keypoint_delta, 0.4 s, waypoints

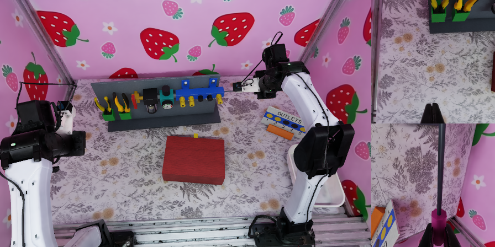R 287 673 604, -3 86 51, -9 -51 85, 14. L -321 611 325, -3 87 49, 100 0 5, 0. Camera 874, 1 84 55, 100 -1 0

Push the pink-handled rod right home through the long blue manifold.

R506498500494496505496502495 L500501499499499501499499501
